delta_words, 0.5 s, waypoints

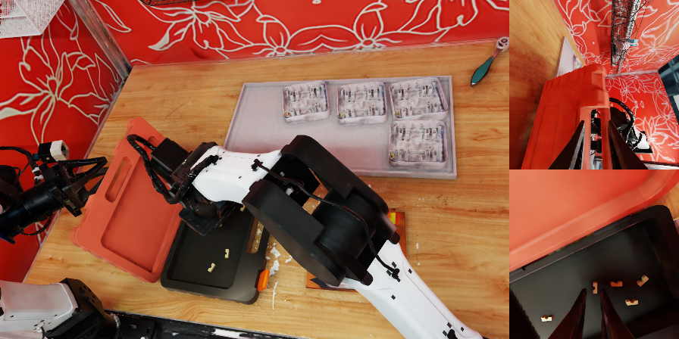R -263 669 392, -27 94 21, 64 1 77, 21. L -423 510 434, 83 13 54, 19 -98 -5, 32. Camera 705, -21 79 58, 97 26 0

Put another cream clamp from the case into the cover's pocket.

R right 4 down 18 near 4 tipright 1 open 1 L up 1 tipaway 0 open 1
